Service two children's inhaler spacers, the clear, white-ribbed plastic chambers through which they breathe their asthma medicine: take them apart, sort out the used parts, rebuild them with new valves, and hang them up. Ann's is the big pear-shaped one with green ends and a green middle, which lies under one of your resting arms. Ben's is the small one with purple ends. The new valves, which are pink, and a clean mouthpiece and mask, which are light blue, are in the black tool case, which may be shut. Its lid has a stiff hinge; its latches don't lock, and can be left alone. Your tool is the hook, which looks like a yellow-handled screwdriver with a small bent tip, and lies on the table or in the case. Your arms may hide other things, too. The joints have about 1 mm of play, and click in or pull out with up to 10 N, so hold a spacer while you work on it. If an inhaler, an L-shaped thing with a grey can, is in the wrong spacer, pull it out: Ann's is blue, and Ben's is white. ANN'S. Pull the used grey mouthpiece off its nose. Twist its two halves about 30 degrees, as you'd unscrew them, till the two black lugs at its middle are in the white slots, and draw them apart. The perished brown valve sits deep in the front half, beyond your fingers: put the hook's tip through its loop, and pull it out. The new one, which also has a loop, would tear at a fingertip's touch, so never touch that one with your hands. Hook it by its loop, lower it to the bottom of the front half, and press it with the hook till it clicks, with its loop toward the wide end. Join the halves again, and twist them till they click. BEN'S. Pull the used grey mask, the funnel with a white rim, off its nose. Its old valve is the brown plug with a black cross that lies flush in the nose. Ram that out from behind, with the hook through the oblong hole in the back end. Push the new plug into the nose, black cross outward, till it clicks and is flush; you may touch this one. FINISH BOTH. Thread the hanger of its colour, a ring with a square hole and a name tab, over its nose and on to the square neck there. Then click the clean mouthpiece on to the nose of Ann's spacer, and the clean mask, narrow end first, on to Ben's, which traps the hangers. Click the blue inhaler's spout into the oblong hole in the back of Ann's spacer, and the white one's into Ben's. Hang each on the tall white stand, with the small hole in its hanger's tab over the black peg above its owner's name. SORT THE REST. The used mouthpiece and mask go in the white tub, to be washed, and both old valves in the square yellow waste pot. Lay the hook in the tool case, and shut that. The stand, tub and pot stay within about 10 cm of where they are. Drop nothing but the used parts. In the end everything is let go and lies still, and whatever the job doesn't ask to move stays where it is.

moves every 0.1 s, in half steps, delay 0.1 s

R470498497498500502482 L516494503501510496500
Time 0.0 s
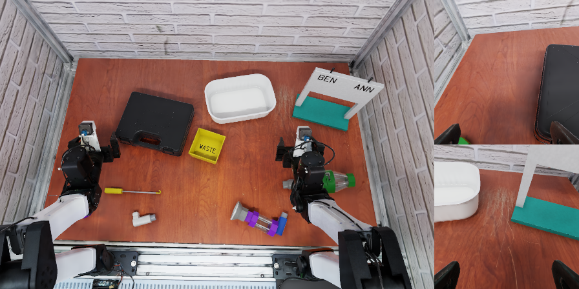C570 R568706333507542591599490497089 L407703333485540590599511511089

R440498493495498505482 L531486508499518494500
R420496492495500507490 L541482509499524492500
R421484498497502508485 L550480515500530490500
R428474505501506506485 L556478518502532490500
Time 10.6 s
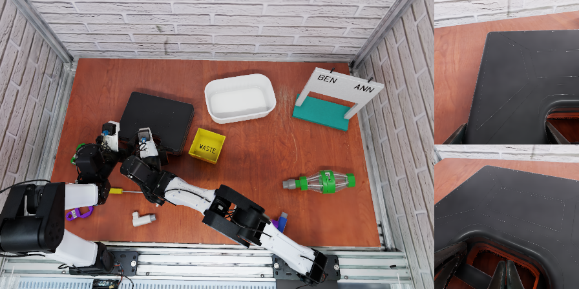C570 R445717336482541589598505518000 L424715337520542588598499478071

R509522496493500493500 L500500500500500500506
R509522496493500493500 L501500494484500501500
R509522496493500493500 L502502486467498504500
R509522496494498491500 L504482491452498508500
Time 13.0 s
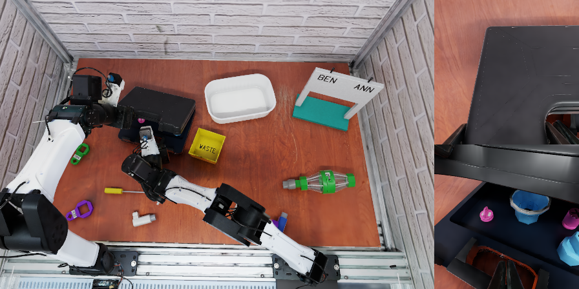C570 R446717337482541589598505517000 L427694347512587548598499478071

R504522489495498493500 L498496500
R504522489495498493500 L498496500
R504522491495498493500 L500496500
R504522491495498493500 L498496500
R504522489495498493500 L498496500
R504522489495498493500 L498496500
R504522489495498493500
R504522489495498493500 L498496500
R504522489495498493500
R504522491495498493500
R506522491495498493500 L500496500502500500518
R504522489495498493500 L500496500502500500518
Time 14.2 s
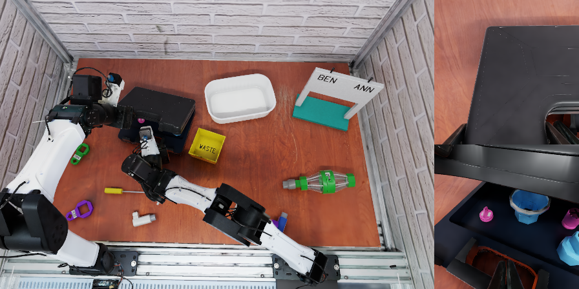C570 R446718337482542589598504517000 L427693347511587548598499479074

R504522489495498493500 L502498500502504500511
R504522489495498493500 L508502499500508498500
R504522491495498493500 L510506500498508498500
R504522489495498493500 L510506500498508498500
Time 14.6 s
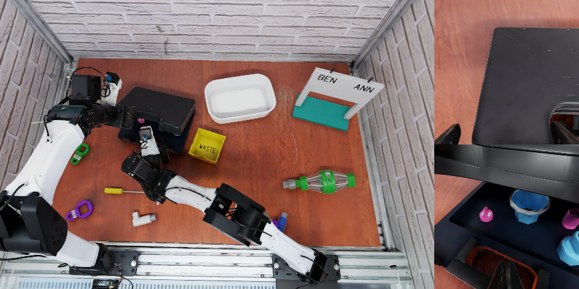C570 R446718337482542589598504517000 L426692347508587549598501482088

R504522489495498493500 L505534493515506495500
R504522489495498493500 L501560484530506489500
R504522489495498493500 L499558484528504491500
R504522489495498493500 L494542497543502489500
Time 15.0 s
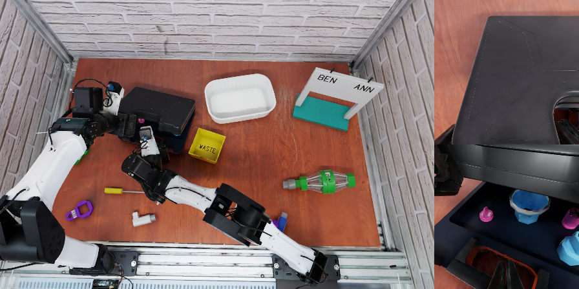C570 R446718337482542589598504517000 L426700342511585552598499480088

R504522491495498493500 L494524511559502488500
R506522491495498493500 L484512509565502487500
R504522489495498493500 L473490526568504486500
R504522489495498493500 L450462550571504488500
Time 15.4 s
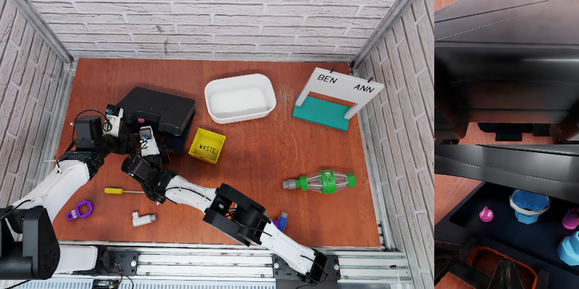C570 R446718337482542589598504517000 L424711336515574565598498481088

R504522489495498493500 L435452555569504490500
R504522489495498493500 L458442553556506492500
R504522489495498493500 L489442549544508494500
R504522489495498493500 L519442542521510496500
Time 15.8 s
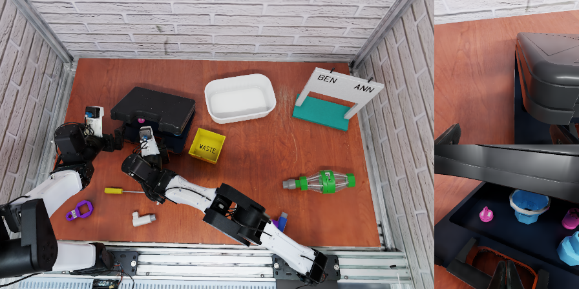C570 R446718337482542589598504517000 L413704343516550585599498483088

R504522491495498493500 L523446541501508494500
R504522491495498493500 L525436555492506497500
R504522489495498493500 L525428565490504498500
R504522489495498493500 L526426582492502499500
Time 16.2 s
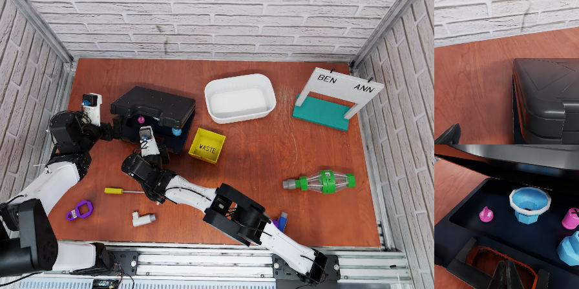C570 R446718337482541589598504517000 L416693352519549585598499479088

R504522489495498493500 L524440590490500498500
R504522489495498493500 L521468589486498499500
R504522489495498493500 L520486583484496499500
R504522491495498493500 L516496572486496499500
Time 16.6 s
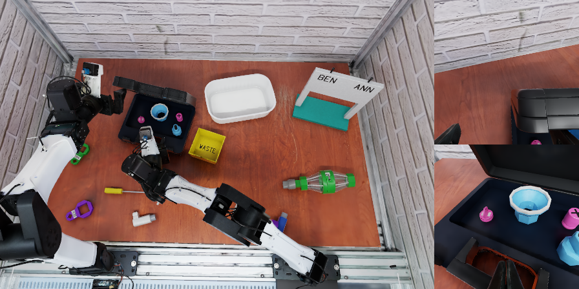C570 R446718337482541589598504517000 L420681367520551584597500477088

R506522491495498493500 L513502573488496498500
R504522489495498493500 L514506578490496498500
R504522489495498493500 L513508575492494499500
R504522489495498493500 L512514567494494499500
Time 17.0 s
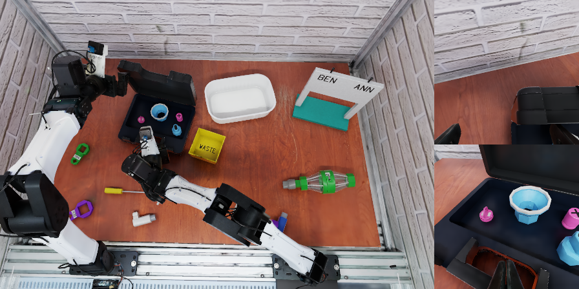C570 R446718337482541589598504517000 L423678379520554582597499477088

R504522489495498493500 L510520557492496499500
R504522489495498493500 L507526550494496499500
R504522489495498493500 L506528544494496499500
R504522491495498493500 L505532529494496499500
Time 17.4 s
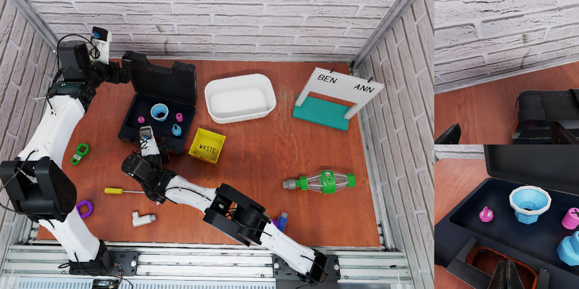C570 R446718337482541589598504517000 L424677386519554582597499477088

R504522491495498493500 L504532525494496499500
R504522489495498493500 L504532525494496499500
R504522489495498493500 L505532527494496499500
R504522489495498493500 L505532529494498499500
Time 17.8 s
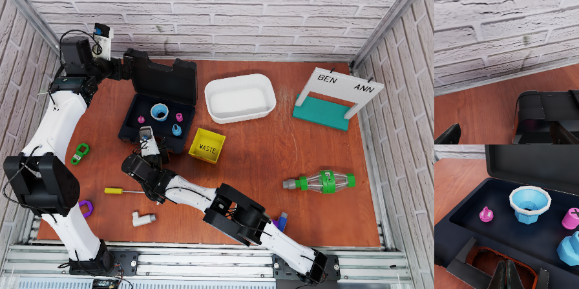C570 R446718337482541589598504517000 L425677389519555581598499478088

R504522489495498493500 L505532527
R504522489495498493500 L505532527
R504522491495498493500 L504534521
R506522491495498493500 L503534517
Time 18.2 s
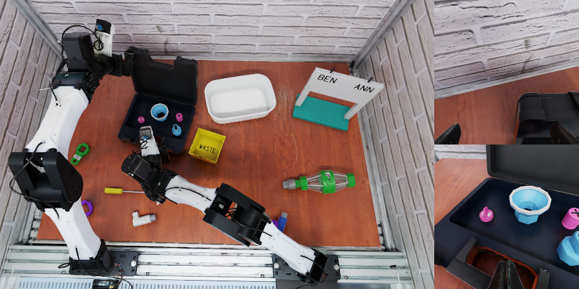C570 R446718337482541589598504517000 L425677392519556581597499478088

R504522489495498493500 L502534513
R504522489495498493500 L502534511
R504522489495498493500 L502534513
R504522489495498493500 L502534513
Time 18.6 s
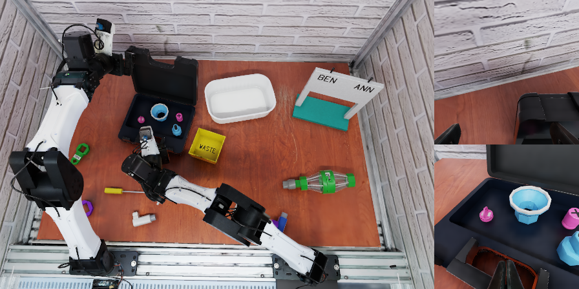C570 R446718337482542589598504517000 L425677392519556581597499478088

R504522489495498493500 L502530511
R504522489495498493500 L501520506
R506522491495498493500 L501504504
R504522491495498493500 L500494502
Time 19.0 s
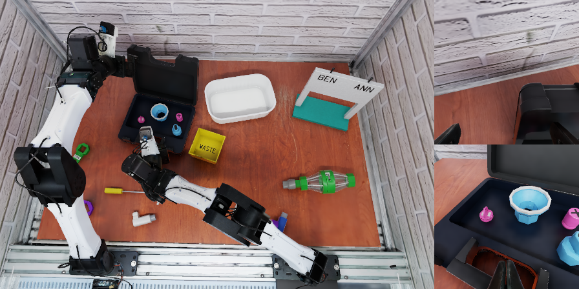C570 R446718337482542589598504517000 L426682393519558579598498479088

R504522489495498493500 L500494502
R504522489495498493500 L500492502
R504522489495498493500 L500494502
R504522489495498493500 L500494502
R504522489495498493500 L500494500
R504520489495498493500 L500496500
R504522491495498493500
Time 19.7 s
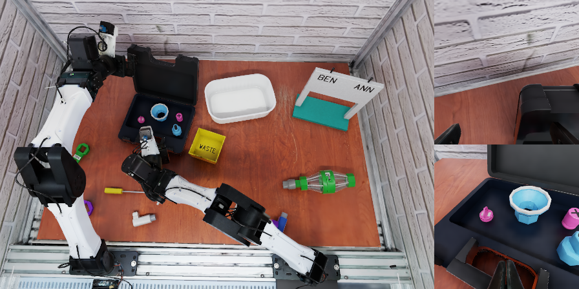C570 R446718337482542589598504517000 L426681393518557580598498479088

R504522491495498493500
R504522489495498493500 L494482475
R504522489495498493500 L489466449
R504522489495498493500 L487454435
R498494477495498493500 L491444450
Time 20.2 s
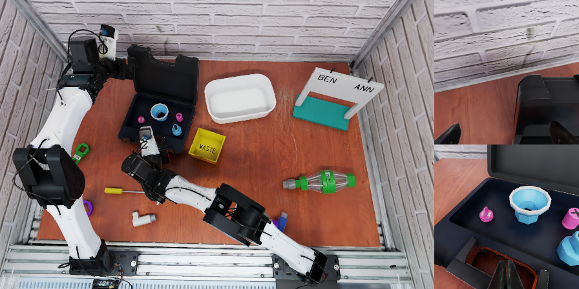C570 R446718337482542589598504517000 L426683390518559579598498479088

R492468466495496493500 L489444472506500501500
R487446459495496495500 L489472482
R500430443491488492514 L491494484
R510414431489482496508 L491496484
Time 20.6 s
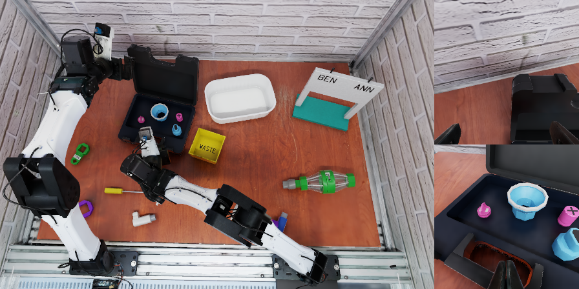C570 R448717334485546587598498518002 L426676387518556581598499479088

R507412440491482503506 L491496484
R510408443493478507508 L490494486
R513398450496476511510 L494490489
R511372459498476520506 L497488491
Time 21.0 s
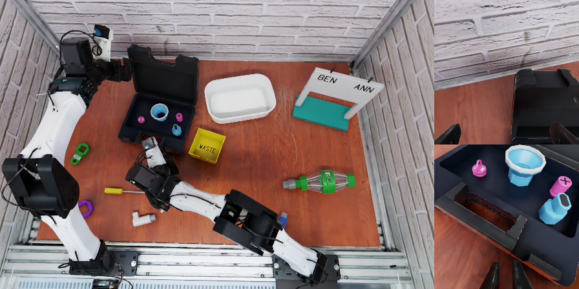C570 R459725321486564575594484531016 L424676386517557580598498480088

R478344486510484534511 L503494494
R451340512519492542511 L504502499
R445358523523498541506 L504506499
R474370508518494534500 L504506501
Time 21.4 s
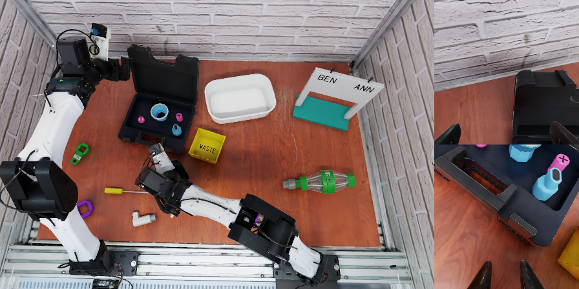C570 R462721316482569570591485538026 L424675385517557580598499480088

R501366494513488529500 L502506500
R521356484510484526500 L502504500
R494348499514488533500 L502504502
R466354518522494538500 L502504502
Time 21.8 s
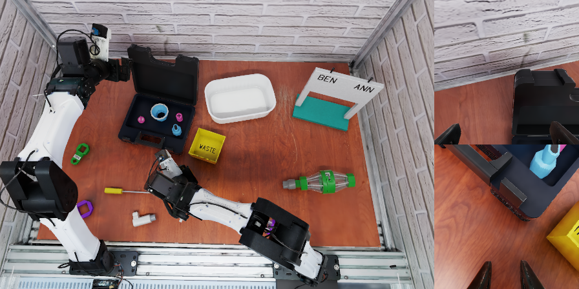C570 R470721309482575563587483545026 L424675385518557580598499479088

R452374528524498539500 L502504502
R479386515519494532510 L500504502
R506380501513490529510 L502504502
R526370492510486526506 L500504502
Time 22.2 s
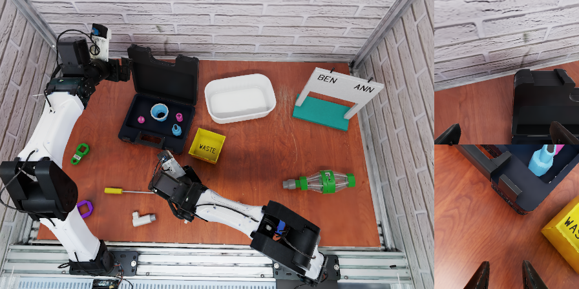C570 R473719306480578560585483550033 L424675385518557580598499479088

R503362505515488531500 L500504502
R499368504515486531510 L500504502
R508384499513484527509
R526394490510482522505
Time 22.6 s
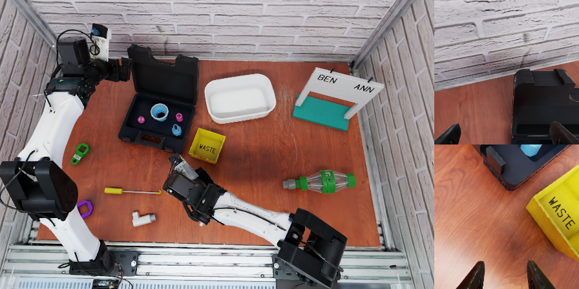C570 R485715300479583551580485557044 L424675385518557580598499479088

R508390503513488527500
R504390503515486527510
R508396499514484525510
R528404491510482522505
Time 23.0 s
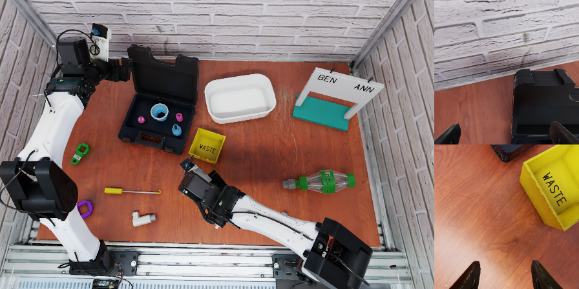C570 R494713295479587545576486563051 L424675385518557580598499479088

R509402504514486525500
R508408503514484525509
R512414500514482523509
R530420491513480519506
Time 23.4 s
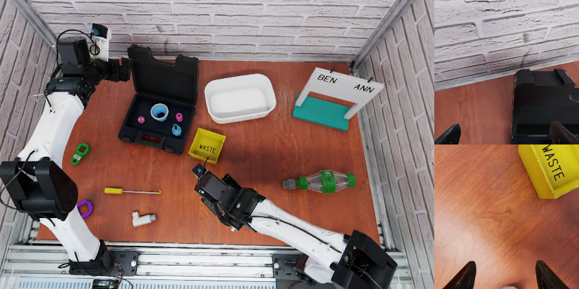C570 R504712289479591536571489569059 L424675385518557580598499479088

R509418504516484523500
R508422501516484521500
R514430499515482521500
R530436491513480517500
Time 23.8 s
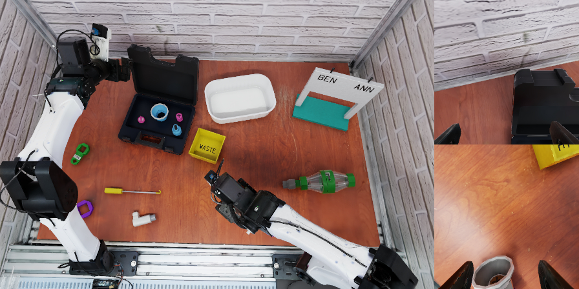C570 R515711282481595527564491576062 L424675385518557580598499479088

R511432504516484521500
R508440503517480519500
R514448501515478517500
R526454492514476515500
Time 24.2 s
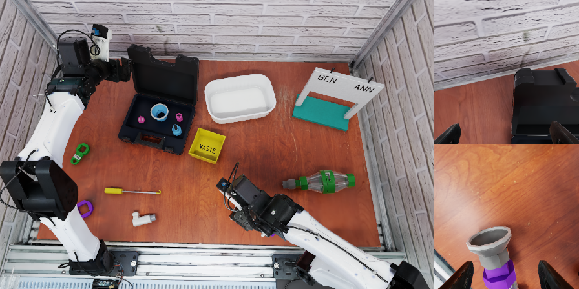C570 R525711276483597518558495581062 L424675385518557580598499479088

R528458489513476517500
R523466488515474517500
R518470491516476515500
R499466506519480518500
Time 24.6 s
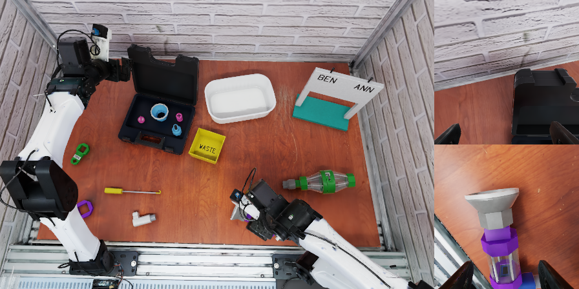C570 R535712269485598509551500586062 L424675385518557580598499479088

R489468516521484518500
R484472521523488520500
R484474523523490520500
R481472527525492521500
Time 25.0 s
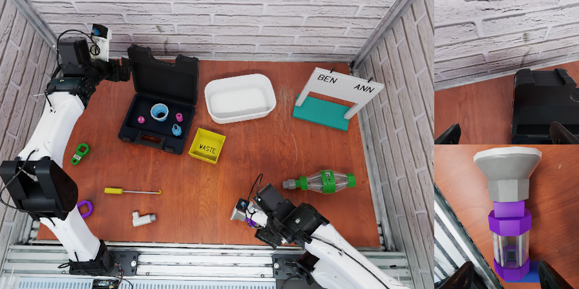C570 R540715262487599502545504589062 L424675385518557580598499479088

R476470532527492521500
R475470536529494521500
R473470538529496521500
R473470540529496521500
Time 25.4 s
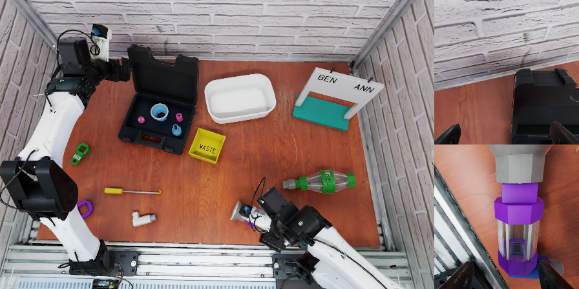C570 R543716260488599500543506590062 L424675385518557580598499479088

R473470540527496521500
R470468541529496521500
R468466545528496523500
R465464549530496524500
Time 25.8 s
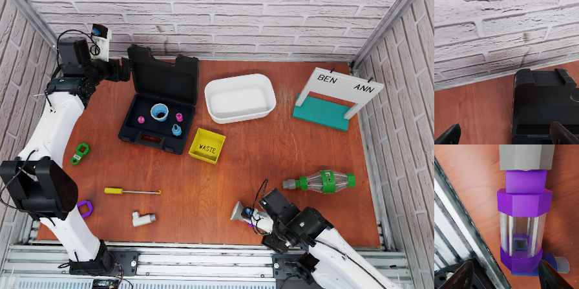C570 R544717258489599498542507590062 L424675385518557580598499479088

R463464550530498524500
R463464550533498522500
R463464550533498522500
R463468550529498521500
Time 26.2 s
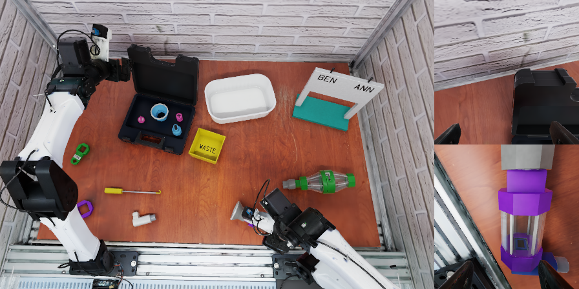C570 R544716259487599499542506591062 L424675385518557580598499479088

R469474545523500516500
R473480536518500511500
R479484529515500509500
R489488518509500506500
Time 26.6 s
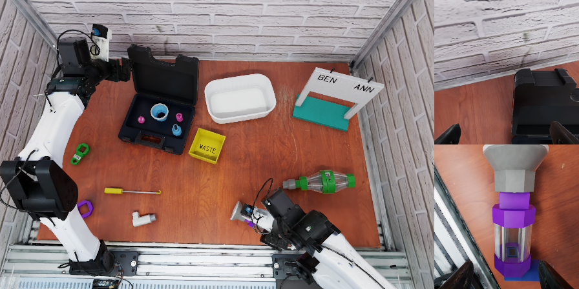C570 R540713263480598508541501591062 L424675385518557580598499479088

R496494511
R499498504
hold
hold
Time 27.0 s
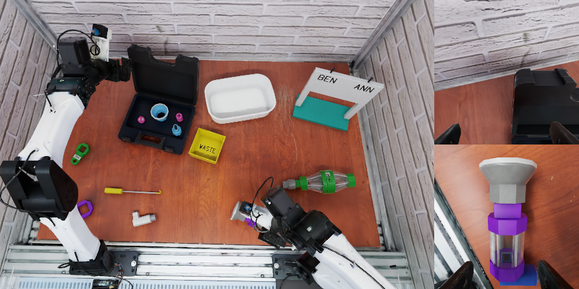C570 R539713265478597510541499591062 L424675385518557580598499479088

hold
R502516500500502498500
R500530502
R498540502
R499550496496504497500
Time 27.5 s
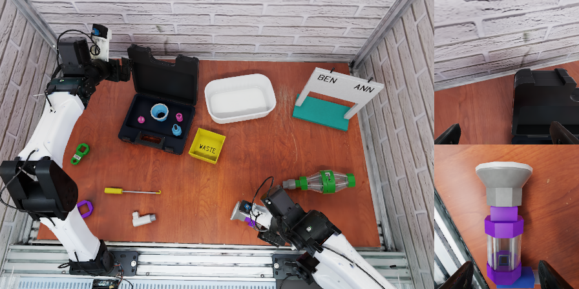C570 R539714266478597512541498591062 L424675385518557580598499479088

R497550495494504497500
R494548497
R494544499
R494540497
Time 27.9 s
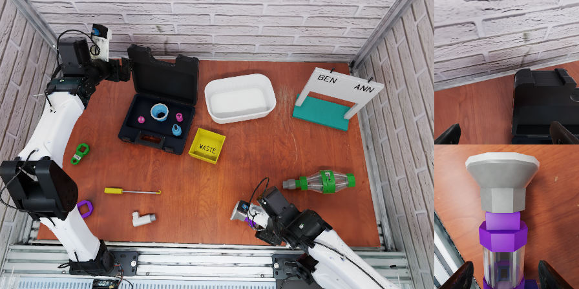C570 R538719266479597511542499591062 L424675385518557580598499479088

R496536497
R499528494
R501528492
R502528490
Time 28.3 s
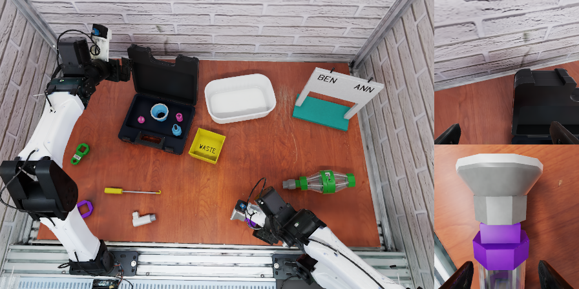C570 R537723268478597512542498591062 L424675385518557580598499479088

R504534489
R506534487494500497500
R506528487494500497500
R506520487
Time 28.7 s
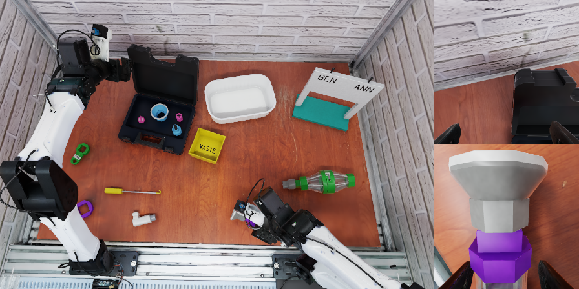C570 R536725268478597512542498591062 L424675385518557580598499479088

R506516487
R506516487494500497500
R507516485494500497500
R507516485494500497500
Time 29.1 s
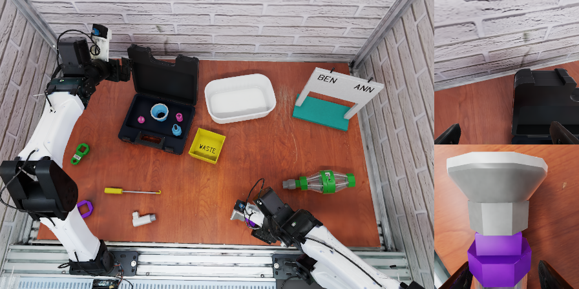C570 R536725268478597512542498591062 L424675385518557580598499479088

R506514487494500497500
R506510491
R503504494
R501502496
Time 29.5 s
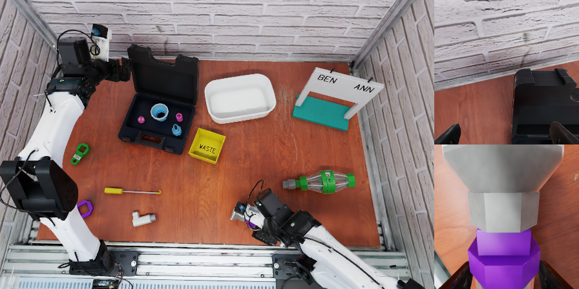C570 R537727266480597510542499591062 L424675385518557580598499479088

hold
hold
R498500500500500500460 L514496480493496495500
R498500500500500500460 L527494460486494487500
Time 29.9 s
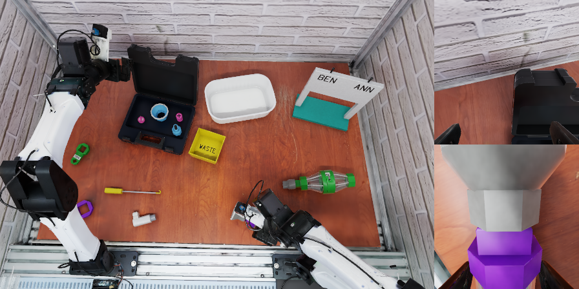C570 R537727266480597510542500591054 L424675385518557580598498479088

R503472494498500498460 L541490442480492484500
R508444489497500495460 L548480427479490482500
R500416502500500500460 L551464422481490482500
R489398518507500505490 L547458421483488483500
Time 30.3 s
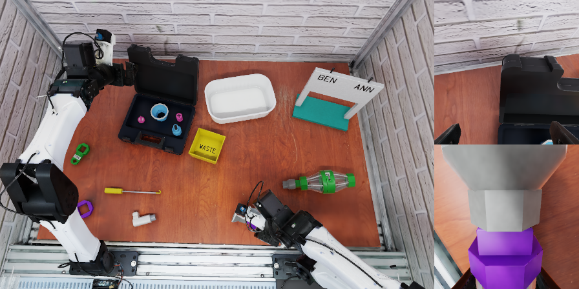C570 R538724264481598508542501591046 L429677380520563575598490482088

R489424518507502505490 L527466440488490488500
R480448531511502508490 L522480447486490489500
R469464547516502511490 L519488451486490489500
R451460570523502516490 L524488445484490489500
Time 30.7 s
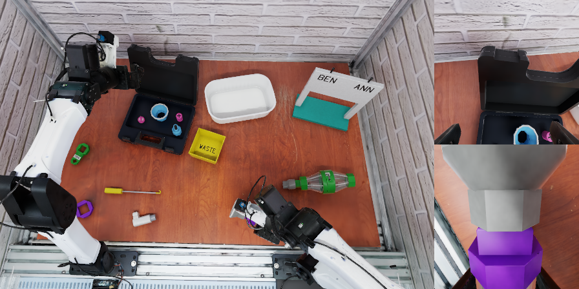C570 R536715267478597511542499591046 L435673373523566572597482485088

R449458570525502519490 L519482453489492492500
R441454581531502522490 L523474451489492492500
R437452588534502524490 L523476449489492492500
R429448599538504525490 L524478443487492492500
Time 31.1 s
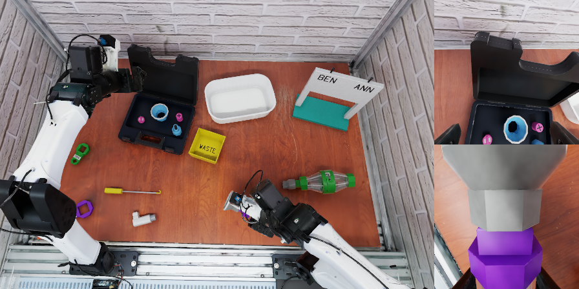C570 R530713273473595517542496591046 L437672369524569568597477489088

R442448587535504522490 L519480451489492492500
R437442590536504525490 L521480449489492492500
R434438596538504527490 L524480445488492490500
R432438597538504527490 L524484443485492491500
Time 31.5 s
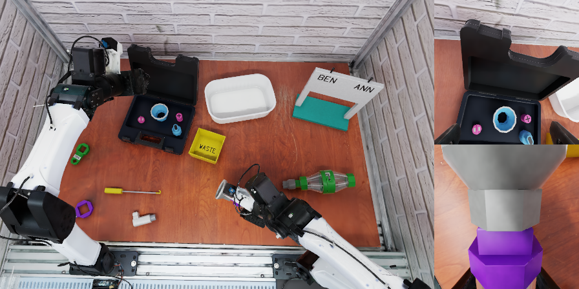C570 R522711283466590527543489590046 L441671364526571565596471493088

R426432605541506530490 L529480440486492489500
R424426608543506530490 L529480438484490489500
R429426601541506530490 L527482442486490489500
R426420605543508532490 L527482438484490489500
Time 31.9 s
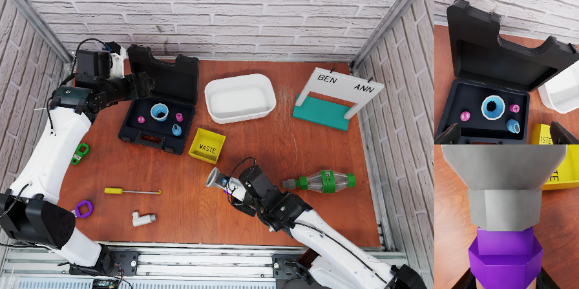C570 R514709293459584537545483588046 L446669358529574561594466497088

R424416606545508534490 L530484434484490487500
R432418597543506532490 L525484441486492489500
R429412601545506532490 L527484438484492489500
R426406605547506535490 L532484437482490487500
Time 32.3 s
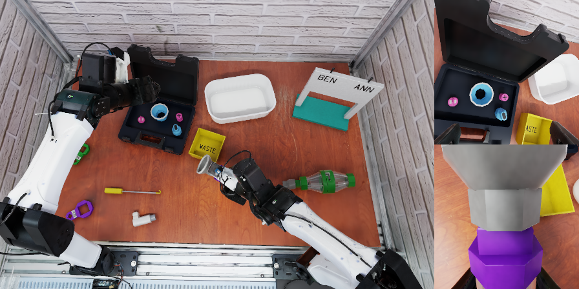C570 R507706302453575546548478585046 L451668352531576558592461503088

R435410592543506532490 L527486442484492489500
R434406596545508534490 L532482437484492487496
R431400599548508537490 L534482433482492485500
R440408587541506532490 L525486441486492489500
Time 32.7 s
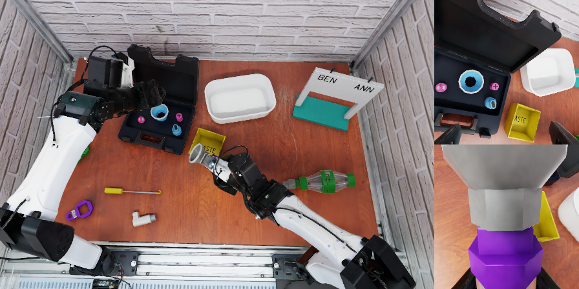C570 R501704310448567553551474582046 L455667348533577554590456508086

R439404589545506534490 L529486438482492487500
R438396595546508537490 L532488435480492486500
R435406602546508537490 L539488428477490484500
R439416601544510536490 L544484423477492482500
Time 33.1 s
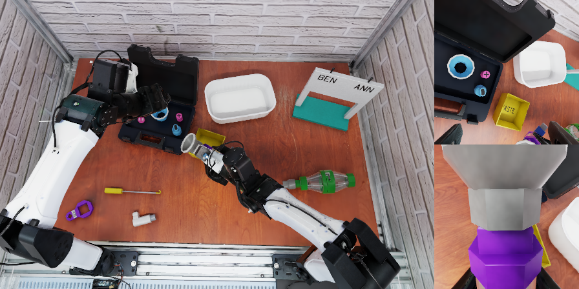C570 R493702320443556561554469578046 L461666341537579549586451515085

R455416579539508531490 L529484438482492487500
R471414560534508526490 L524486443484492489500
R479408547528506523490 L522490445484492489500
R484412544527506521490 L522490445484492489500
